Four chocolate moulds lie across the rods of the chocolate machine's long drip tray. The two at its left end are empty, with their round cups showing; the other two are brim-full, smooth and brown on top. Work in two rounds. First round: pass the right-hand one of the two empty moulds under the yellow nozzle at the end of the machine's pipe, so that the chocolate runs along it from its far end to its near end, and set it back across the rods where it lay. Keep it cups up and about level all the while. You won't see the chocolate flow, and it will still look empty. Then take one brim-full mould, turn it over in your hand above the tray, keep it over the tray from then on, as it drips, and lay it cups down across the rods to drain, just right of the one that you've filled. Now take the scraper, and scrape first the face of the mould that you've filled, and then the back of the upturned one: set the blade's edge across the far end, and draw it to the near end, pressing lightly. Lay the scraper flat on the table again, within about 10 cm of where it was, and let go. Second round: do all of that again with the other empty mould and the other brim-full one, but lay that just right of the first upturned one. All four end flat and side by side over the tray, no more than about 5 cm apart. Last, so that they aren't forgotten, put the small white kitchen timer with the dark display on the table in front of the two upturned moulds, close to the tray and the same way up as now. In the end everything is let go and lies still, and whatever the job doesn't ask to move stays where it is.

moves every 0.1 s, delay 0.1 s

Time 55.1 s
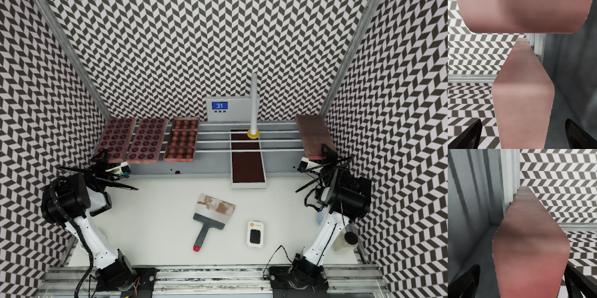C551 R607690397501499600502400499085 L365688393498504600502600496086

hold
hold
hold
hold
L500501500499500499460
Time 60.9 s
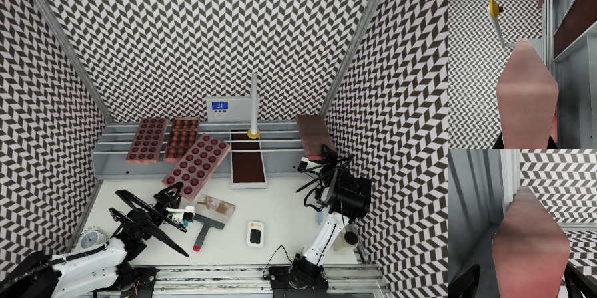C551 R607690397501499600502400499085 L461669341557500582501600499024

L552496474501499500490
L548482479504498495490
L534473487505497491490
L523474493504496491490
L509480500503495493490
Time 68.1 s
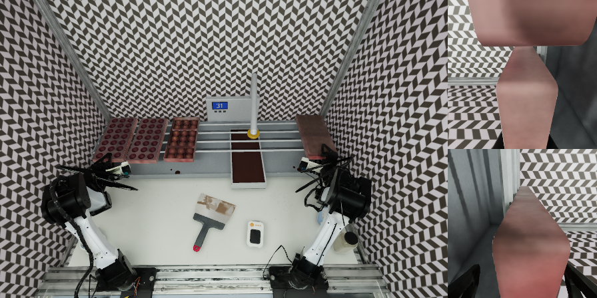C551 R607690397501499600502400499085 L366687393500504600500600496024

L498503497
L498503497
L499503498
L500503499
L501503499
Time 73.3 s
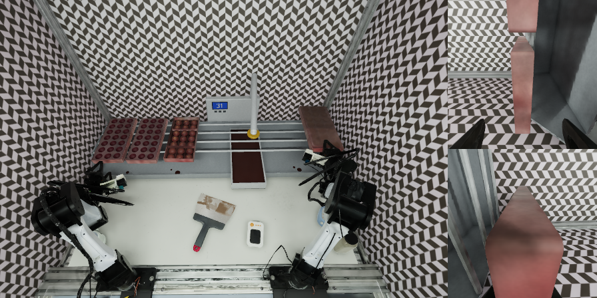C551 R607676397502496600504400496024 L366687377500505600501600495080

hold
hold
R492500499 L501501498498500497500
R484500499 L502500496496501496500
R463500498 L504499491492502491500
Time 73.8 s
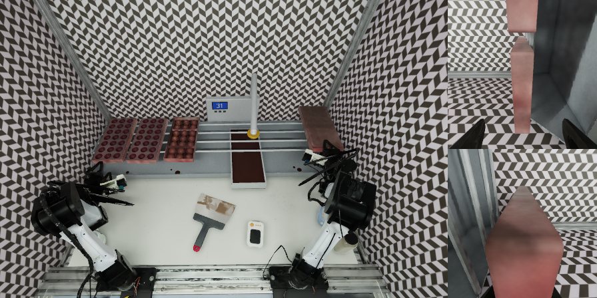C551 R607676398501495600502400495024 L367688377500505600501600495080

R447503495 L506498487489503487500
R428507492 L511501481484503481500
R420510491497501502490 L515508478479504475500
R419510490497502502490 L525516472473500468500
R424509490497505501490 L533524467469496463500
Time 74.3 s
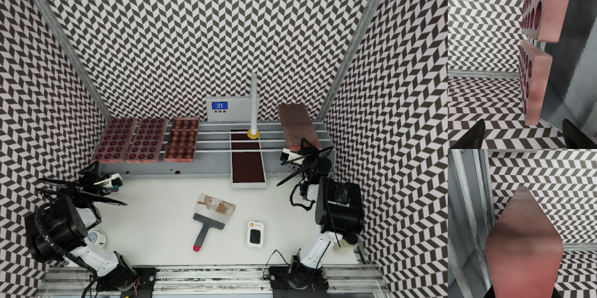C551 R578674398495495600502400495024 L369680371503514599512598486080

R430509490497507501490 L545533460465490457500
R434511490496510501490 L552540456461485453500
R436513491495510501490 L556546451457481450500
R436514491494510501490 L554548447454477450500
R438511495494509510490 L552545444453475451500
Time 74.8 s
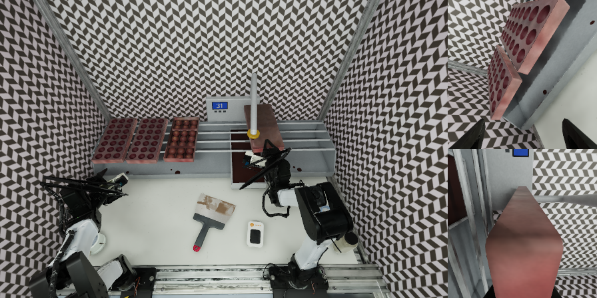C551 R539672394491494599503400494024 L387680357508542591553575461080

R438506500495509519490 L551536444453473453500
R441503504494508538490 L545529446457474458500
R443507505492507552490 L541524449460475462500
R451512505490504565490 L530519458468479471500
R457517506489502573490 L522513467476483479500
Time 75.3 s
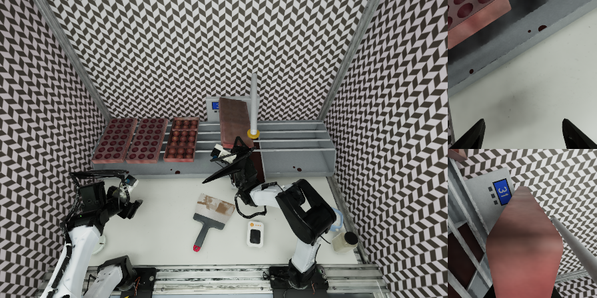C551 R508662392494489599539408492024 L407690341520573566588517455080

R467523506489501578490 L512506479484488487500
R474528507489500580490 L505500489491492493500
R478532506490498581490 L502497495495495497500
R479533506491497582490 L501495498497497499500
R480536506491496582490 L501495500
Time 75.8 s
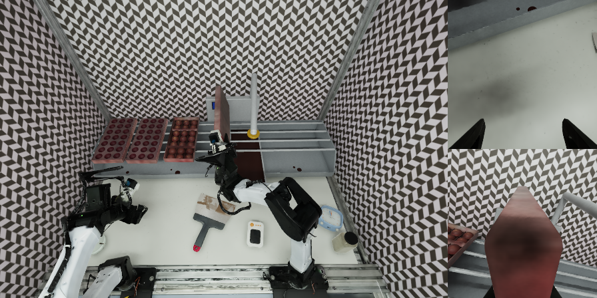C551 R493656392503490599598483496024 L411694334524579556593497465080

R479538506492495582490 L501494501
R482544505493494582490 L500495501
R485550505493494582490
R488557505493494577490 L500502499
R489558505494495573490
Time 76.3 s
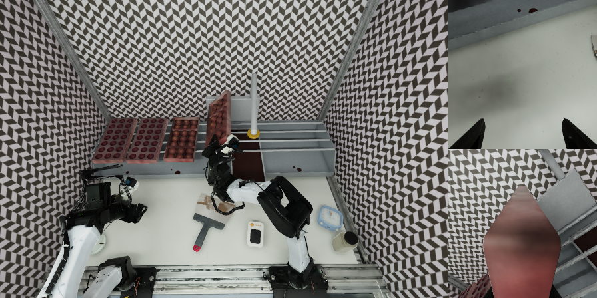C551 R488657393505495600564577501024 L411692335523580556594497466080

R490562506494496559490
R491565505495496547490
R492568505494497529490
R494569505494498516490
R496562503494498506490
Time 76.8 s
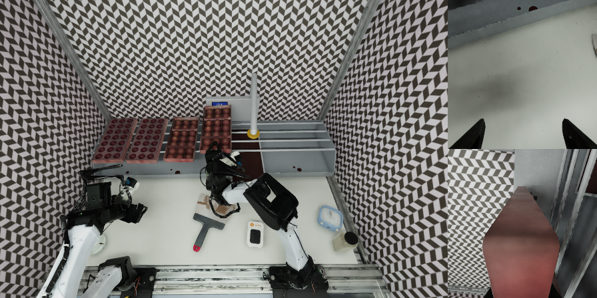C551 R487670394504498600503600502024 L411692334523580555594497466080

R498555502494498501490
R499545500494498498490
R500539500495499497490
R500537500494499496490
R500538500494499495490
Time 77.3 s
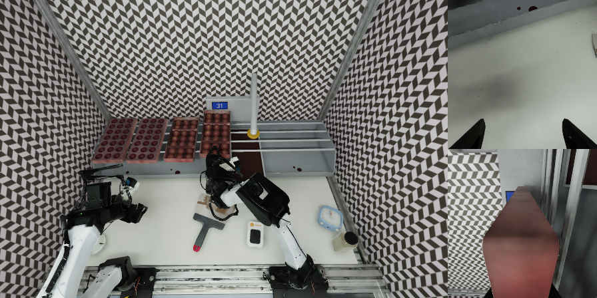C551 R486677395504497600494600503024 L411692334523580555594497466080

R500539500493499493490
R500539500492499493490
R500539500492499492490
R500539500492499492490
R500536500492499493490
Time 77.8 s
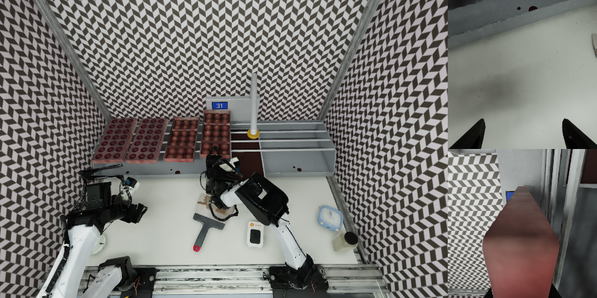C551 R486679395503497600494600503024 L411692334523580555594497466080

R501528499494499494490
R502517499495499496490
R501507500498499498490
R501505500498499497490
R500505499498499497490
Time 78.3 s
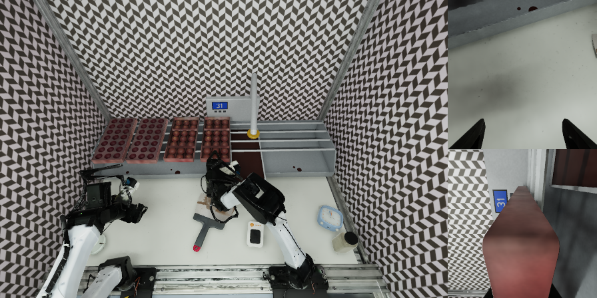C551 R486685395503501600497600499024 L411692335523580555594497466080

R500505499498499498490
R500505499498499498490
R500505499498500498490
R500505499498500498490
R500504500498500498490
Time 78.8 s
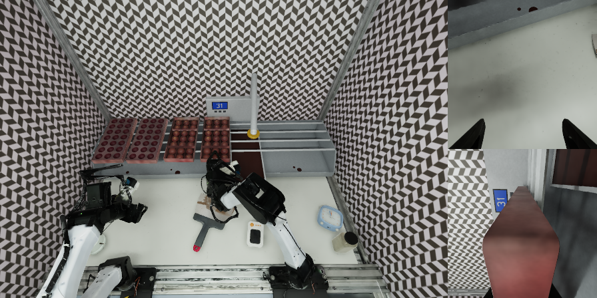C551 R486685395502501600497600499024 L411692335523580555594497466080

R501504500498500498490
R501504500498500498490
R500505499498500498490
R500504500
R501504500
R501504500498501498540
R501504500499501498540
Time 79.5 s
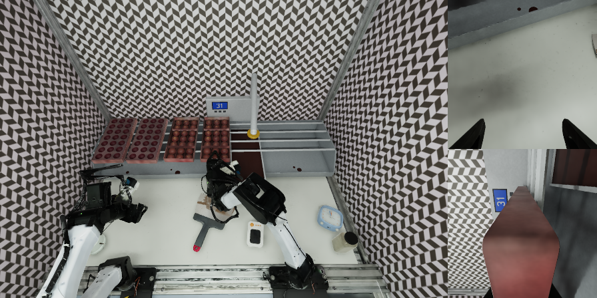C551 R486685395502501600497600499027 L411692335523580555594497466080

R501504500499501498540
R502505500499501498519
R501505500499501498513
R501504500499501498505
R501504500
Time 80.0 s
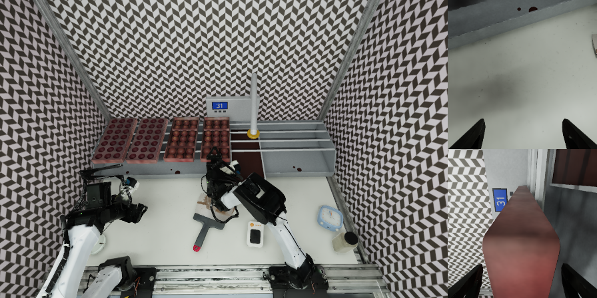C551 R486685395501502600498600498079 L411692335523580555594497466080

R501503500
R501503500
R501503494
R501503488
R501503474499500499500
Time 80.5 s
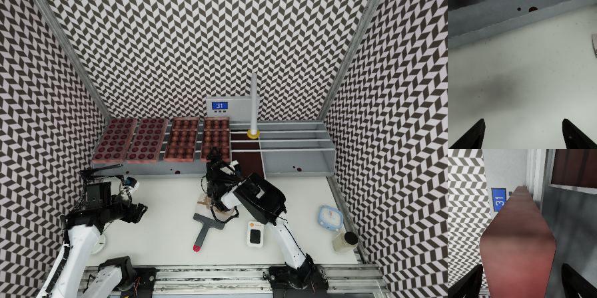C551 R486687394502503600500600497079 L411692335523580555594497466080

R500497462500499500500
R503487452498495496500 L506505502500500501500
R508480449496493493500 L512509504499500503500
R517477453490489486513 L523516508499499506500
R520482458486487478513 L529520512499495508500
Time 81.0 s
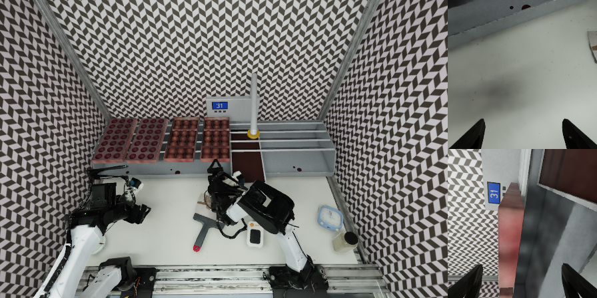C551 R489688378496510599510599490082 L415694335524581553592497462080

R520494461481483470507 L538523513503492509500
R518507462477481464500 L542522514507489510500
R518520461474479459500 L547517510514486507500
R520527459473479455500 L549510508520485504500
R524531456472479454500 L551503499526484497500
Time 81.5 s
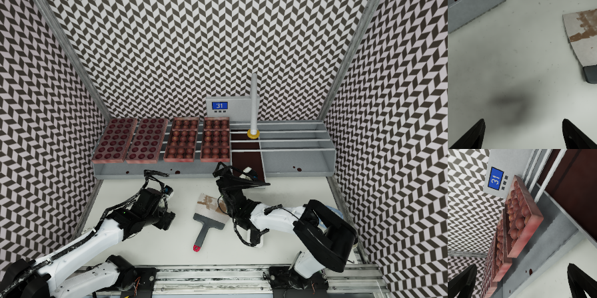C551 R497677364484531594543588479092 L438707333519584550588508453080

R526529455471479454500 L553497493529485491500
R531525450469479457500 L552490481531486483500
R536522445468479460500 L551485473532488477500
R545527433464479462500 L543481469530489472500
R552531425460480464500 L535478470527490469500
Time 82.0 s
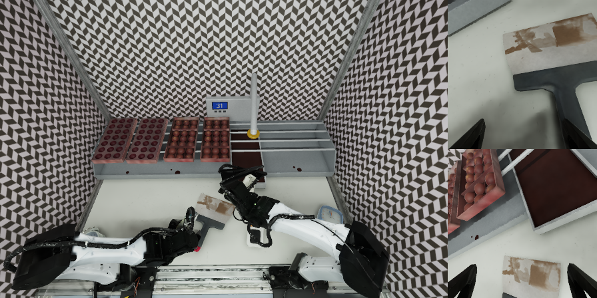C551 R506684347487566574584547472092 L464711318528565570587514452080

R553533421461482468500 L522477480521490472500
R552532421463485472500 L514477488516490475500
R544529430471489479500 L504480499511490482500
R537527440478492485500 L498485505508491489500
R528523456486496490500 L495490508507493495500
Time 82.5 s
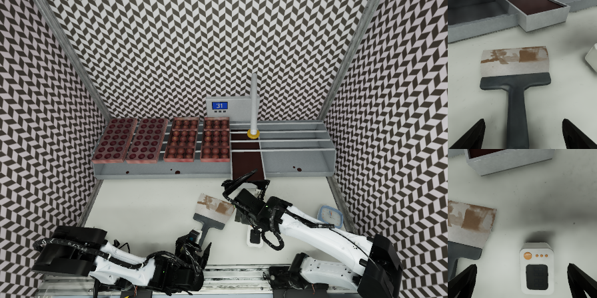C551 R523694322502592540598507480092 L474708308541543581589499455080

R520517470492499493500 L494493507506494498500
R510509483496501496500 L494495506505495500500
R506505491498502498500 L494496506505496500500
R504502495498503499500 L495497505504497501500
R504502496499503499500 L496498503503498501500
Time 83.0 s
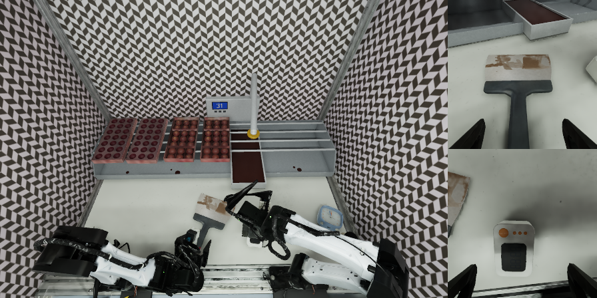C551 R528699313506594532599499485092 L473706309539538584591497459080

R504502497499503499500 L498499502
R504502497499503499500
R503502497
R502501498
hold
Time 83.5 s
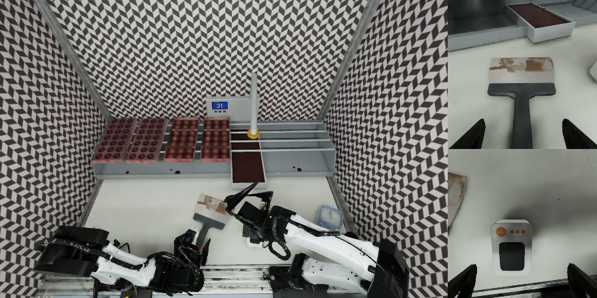C551 R529699312507595532599498483092 L472705310537536585592498461080

hold
hold
hold
L500505500
L500508500
L500516501
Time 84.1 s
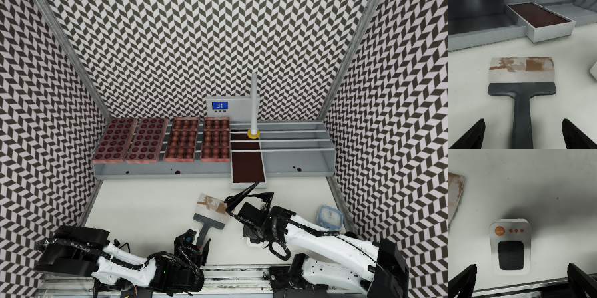C551 R529700312507595531598498483092 L472706310537537585592499461080

L501521501
L502525501499499498500
L504525502499499496500
L506520502498499494500
L506515502498499493500
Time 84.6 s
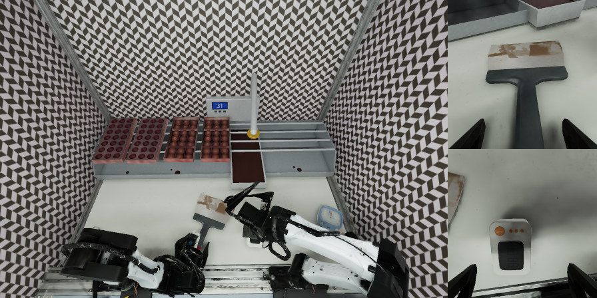C551 R529700312507595531598498483092 L470717310535538586592504461080

L508507501499500492500
L507505500498500494500
L504504500498501497500
L502503500
L502503499498501500460
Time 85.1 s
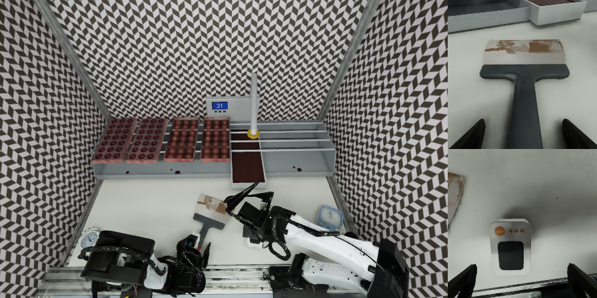C551 R529700312507595531598498483092 L472720310536536586592499462080

L502503499498501500460
L501503499498501500460
L502503500498501500460
L501503500499501500467
L501502499499501500468
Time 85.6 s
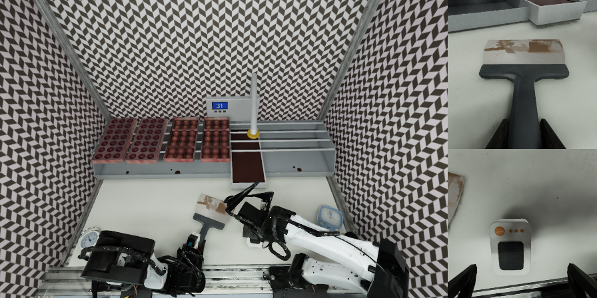C551 R529700312507595531598498483092 L472720310536536586592498462034

L501502499499501500468
L500497499
L500491499
L499474500
L498459501
